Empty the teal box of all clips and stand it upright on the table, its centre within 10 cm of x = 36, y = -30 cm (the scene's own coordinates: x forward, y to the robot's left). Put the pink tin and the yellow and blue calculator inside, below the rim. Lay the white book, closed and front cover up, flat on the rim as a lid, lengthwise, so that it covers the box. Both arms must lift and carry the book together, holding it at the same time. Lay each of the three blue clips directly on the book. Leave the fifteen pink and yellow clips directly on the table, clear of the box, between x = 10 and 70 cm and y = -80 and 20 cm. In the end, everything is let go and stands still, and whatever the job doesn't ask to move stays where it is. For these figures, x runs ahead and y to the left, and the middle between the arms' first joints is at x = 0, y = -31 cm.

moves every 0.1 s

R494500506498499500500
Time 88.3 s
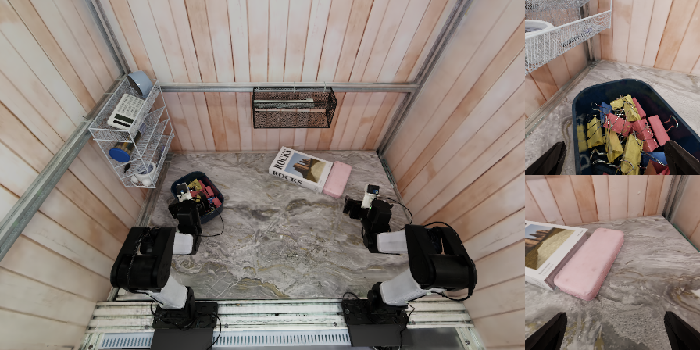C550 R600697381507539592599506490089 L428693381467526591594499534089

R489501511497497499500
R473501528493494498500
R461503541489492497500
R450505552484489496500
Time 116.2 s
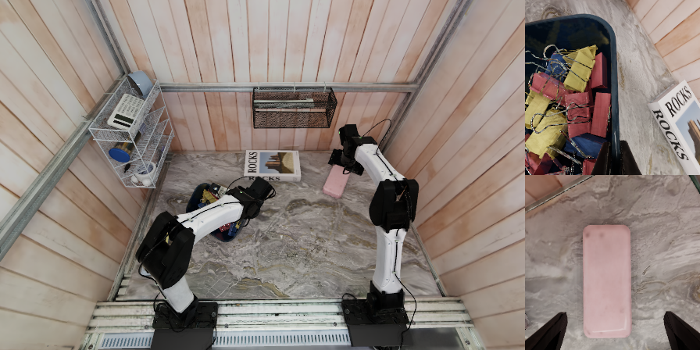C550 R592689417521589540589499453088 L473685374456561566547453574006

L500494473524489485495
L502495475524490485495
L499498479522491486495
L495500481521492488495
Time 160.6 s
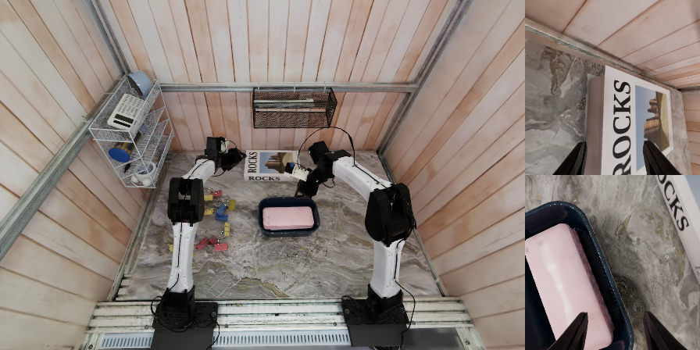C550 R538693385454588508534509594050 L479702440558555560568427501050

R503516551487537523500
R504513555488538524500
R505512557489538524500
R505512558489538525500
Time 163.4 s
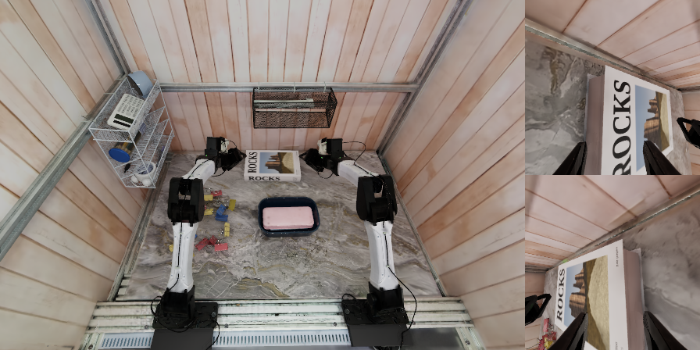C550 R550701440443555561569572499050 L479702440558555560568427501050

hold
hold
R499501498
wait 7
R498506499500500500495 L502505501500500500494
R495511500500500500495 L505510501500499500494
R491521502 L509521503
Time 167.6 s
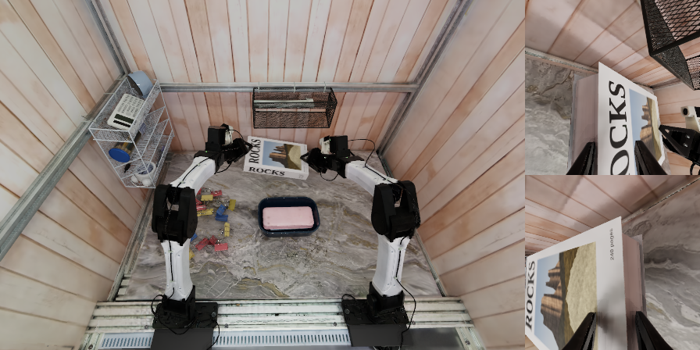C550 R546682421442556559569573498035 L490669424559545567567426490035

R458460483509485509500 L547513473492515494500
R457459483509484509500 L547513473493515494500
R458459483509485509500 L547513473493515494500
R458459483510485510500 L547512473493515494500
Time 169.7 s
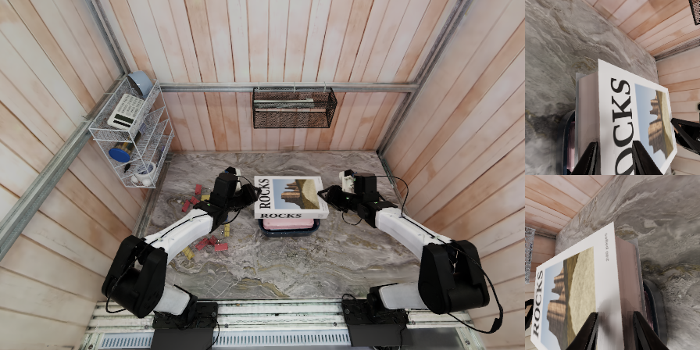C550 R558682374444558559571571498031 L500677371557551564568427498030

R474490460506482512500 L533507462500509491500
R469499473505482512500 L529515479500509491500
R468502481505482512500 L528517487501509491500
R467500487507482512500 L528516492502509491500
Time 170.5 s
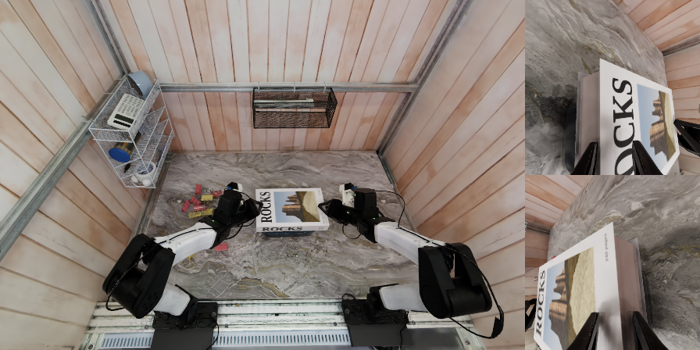C550 R559693368444557560571571499030 L500689366556552565568427500030

R481489493503490508500 L512504495499504496500
R488494494501493505500 L504511496497501499500
R495497497500496503500 L497517498495498501500
R494497497501496503500 L497517498495498501500
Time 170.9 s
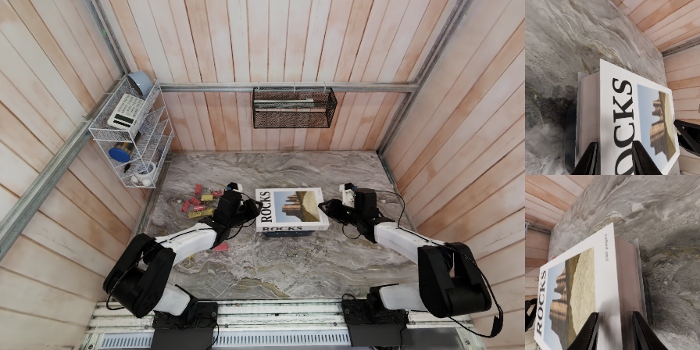C550 R559693369443557560570571499030 L500689366556552565568427500029

R494497497501496503500 L497517497495498501500
R494497497501496503500 L498517497495498501500
R493497497501496503500 L498517497496499501500
R494497497501496503500 L498517497496499501500
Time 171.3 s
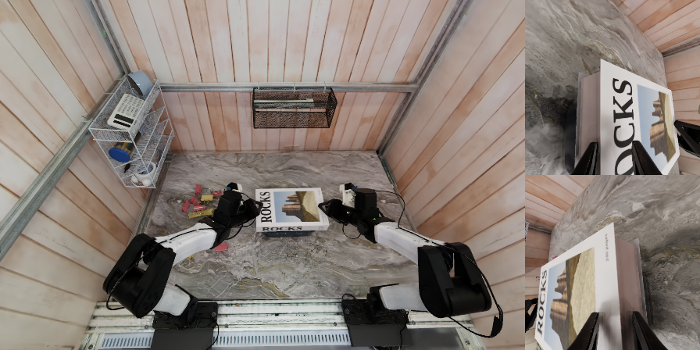C550 R559693368443557560570571499029 L500690366555552565568427501029

R494497497501496503500 L498517497496499501500
R494498497501497502500 L499514498496499501500
R495499498 L499509499
R496499498 L500507498
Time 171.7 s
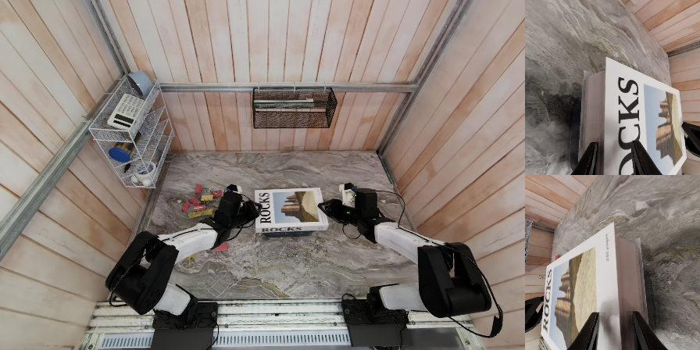C550 R559693368441555559569572501029 L500692366554554565569428503029

R496499498 L501504498
R497499498 L501503498
R497500498 L501503498
R497499499 L501503498
R497500499 L501502498
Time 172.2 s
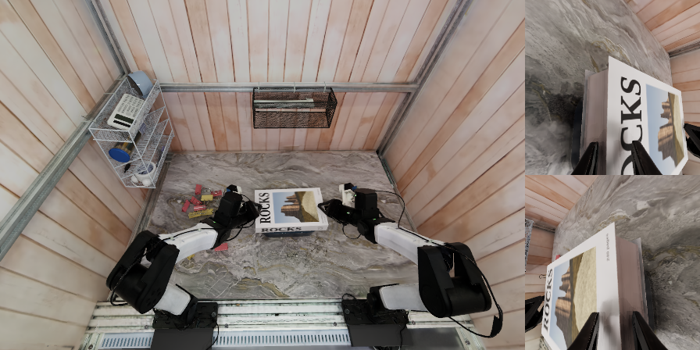C550 R559693368441555559569573501029 L499693366553554565569428504029

R497499499 L501501498
R498499499 L501501498
R498500499 L501501498
R498499497 L501501496
R497499494 L500501494
R497500492 L500501492
R497500491 L500500492
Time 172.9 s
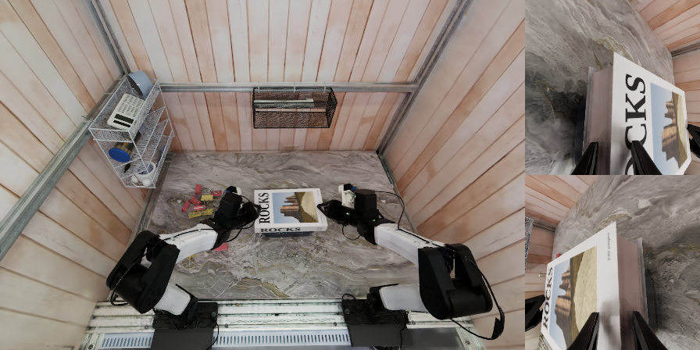C550 R558693367441555559569572502029 L499695365553556564569428505029

R499501494 L502498494
R500502497 L503497496
R500502498 L503497496
R500502498 L503498497
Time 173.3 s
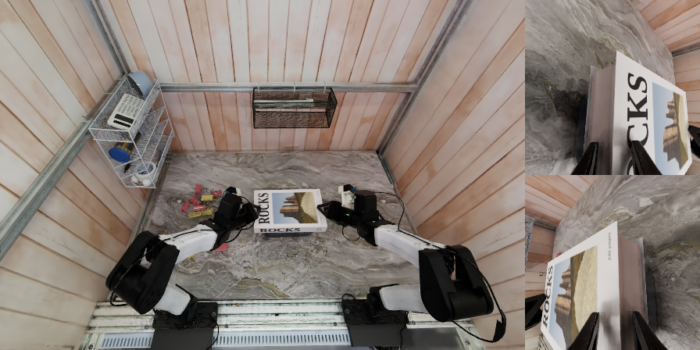C550 R558693367440554559569572503029 L498695365553556564569428505029

R500502498 L503498497
R500502498 L504498497
R500502498 L503498497
R501502498 L503497497
R501502498 L503497497
R500502498 L503498497
R500502498 L503498497
R500502498 L503498497
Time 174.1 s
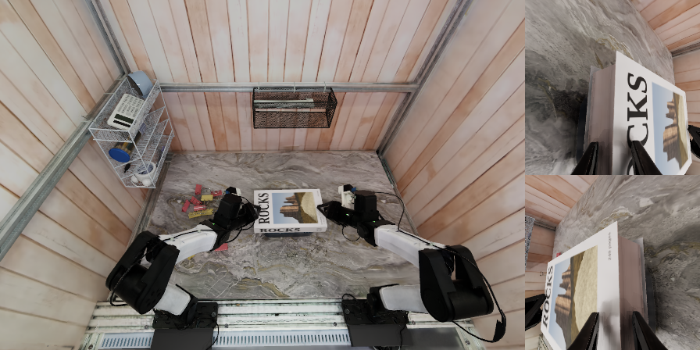C550 R558693367440554559569572503029 L498695365553555564569428505029

R506501499499500500518 L497499498500501500518
R512500500500500500518 L491500499500500500518
R527493501500501499510 L476493501501499500510
R543487504500503498500 L460485506502496501500
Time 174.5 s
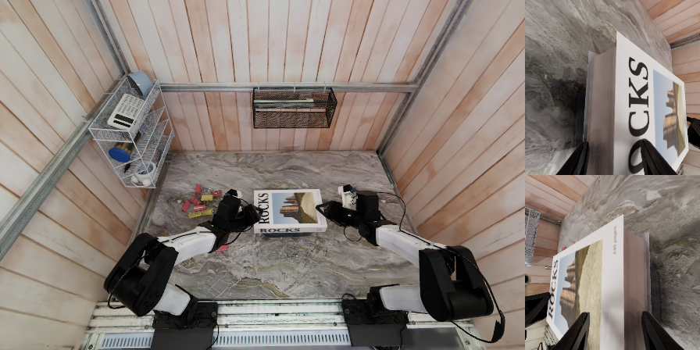C550 R559692365436553556566575505047 L498695362557556560568426504046

R559478506500505497500 L450462507502495503521
R565470508502504496500 L450446504501495505520
R563476505501502496500 L444456496491491511510
R557487499499500496500 L437473491482486517500
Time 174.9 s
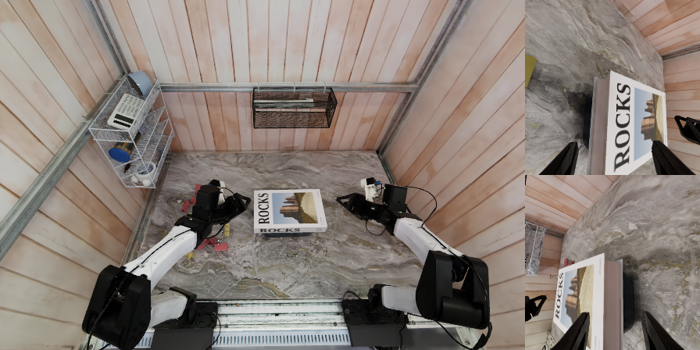C550 R577683369438550561566575505047 L485679363554556563567427508066

R541498495497499496500 L426502483471481523500
R530505494496499497500 L419522475465479526500
R519506495496500497500 L413530471463477528500
R514504498497501497500 L410532469463477529500
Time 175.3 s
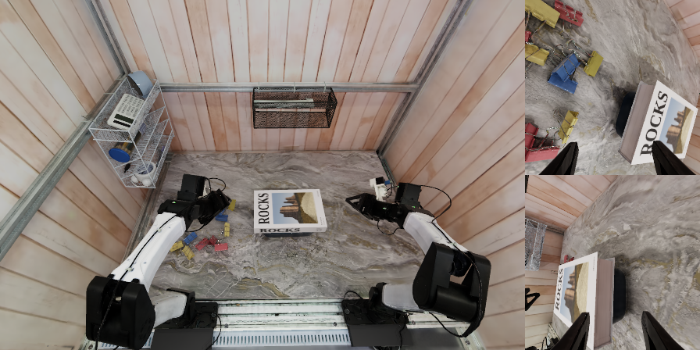C550 R583682367436551558566575507047 L465681359532580550574446539066

R514502501498503496500 L410531468464478529500
R514501502498504496500 L410527468465479529500
R515501503498505496500 L419520470469482526500
R515501504498505496500 L428514473473485524500
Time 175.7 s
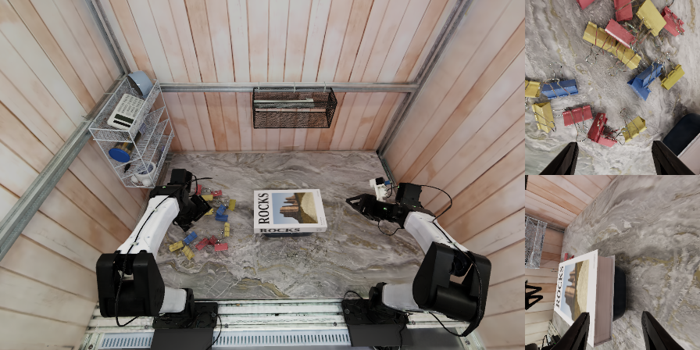C550 R584682366436551557566575507047 L444690352507597524571478567066

R514502504499505496500 L443507478480489520500
R510504502498504497500 L454503482485492517500
R506505501498503498500 L466498487491495514500
R503504500 L473495491494497512500
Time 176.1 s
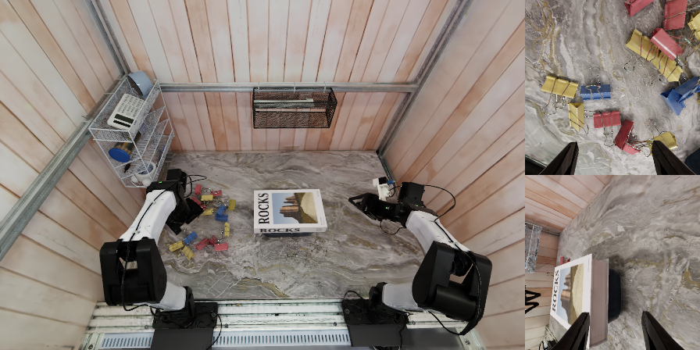C550 R586683367439553558568573504047 L436693349498599513568492573066

R502502501 L477494494496498510500
L478494495496498509500
L479494496497498509500
L479494496497498509500
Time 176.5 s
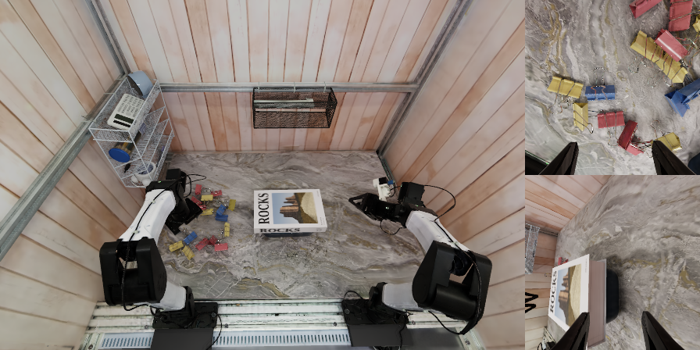C550 R587683367440554559568573503047 L435692349495599512568495573066

L482495497497498508500
L487498497497499506500
L492499497498499504500
L495500498
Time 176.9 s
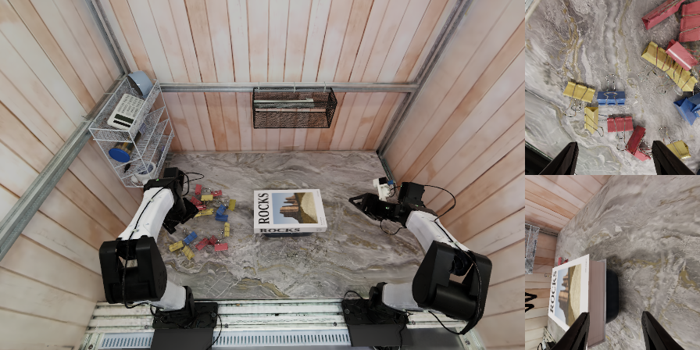C550 R587683367440554559568573503047 L431692348490599509567500574066

L498500499
hold
hold
hold
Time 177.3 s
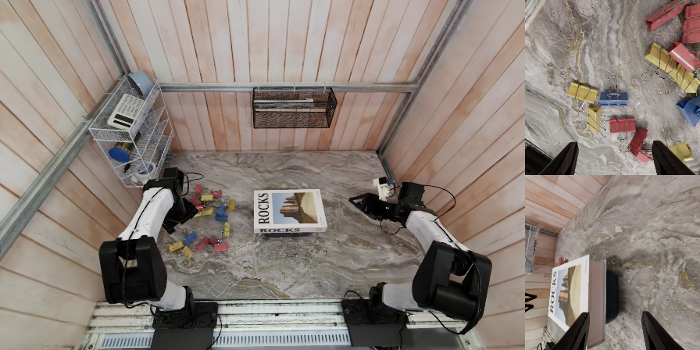C550 R587683367440554559568573503047 L430692348489599509567501574066

L500506501501500499469
L499512501501500499469
L497527500500500499484
L496539500
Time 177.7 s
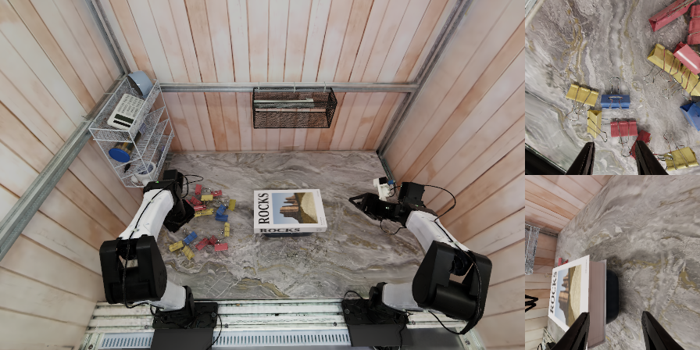C550 R587683367440554559568573503047 L430695347489599508567502574036

L496546502
L496546506
L497540509504500499500
L499536510505500500500
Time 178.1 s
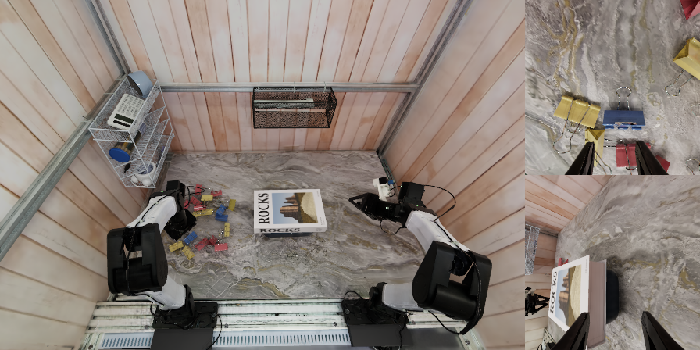C550 R587683367440554559568573503047 L428709346489599505567504575036

L500527509505500499500
L501520508504500499500
L501512507503500499500
L502508504
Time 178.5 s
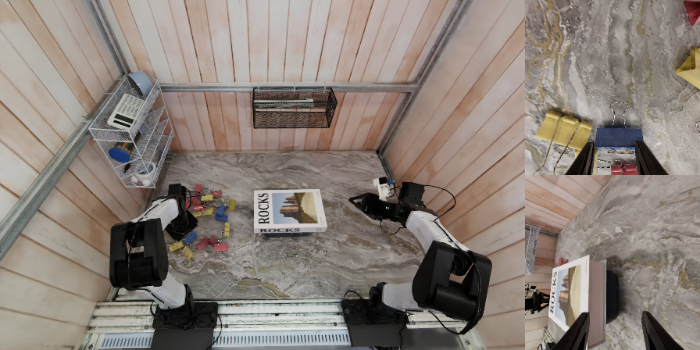C550 R587683367440554559568573503047 L428713348488599509567501575036

L503506501
L503506498
L503506497
L503506497
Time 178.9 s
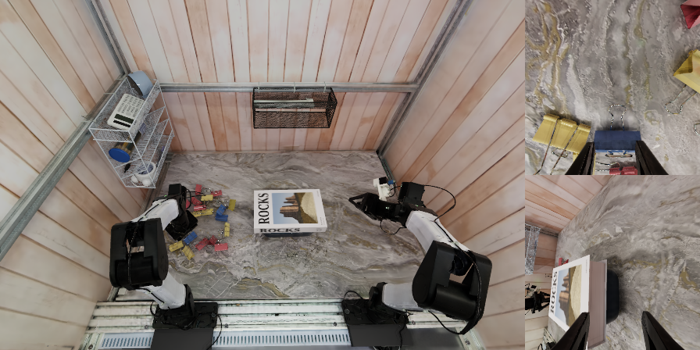C550 R587683367440554559568573503047 L428714349488599509567501575036

L503505497499500499464
L503503499500500499464
L502501500500501499481
L502501500500501499481
